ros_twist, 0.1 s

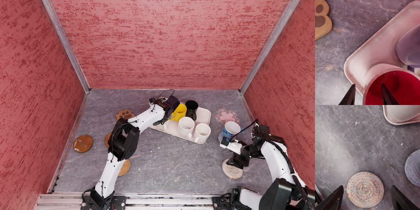R 197 -308 97, 18 35 -92, 89 -47 -1, 74. L 434 63 78, 44 23 -87, 47 -88 0, 41. Camera -119 62 883, 63 0 -77, 0 -100 1

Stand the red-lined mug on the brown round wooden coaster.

right_twist: {linear: {x: 0.000, y: 0.000, z: 0.000}, angular: {x: -0.01, y: -0.02, z: -0.01}}
right_gripper: {position: 0.075}
left_twist: {linear: {x: -0.008, y: 0.006, z: -0.012}, angular: {x: 0.05, y: 0.05, z: 0.01}}
left_gripper: {position: 0.035}
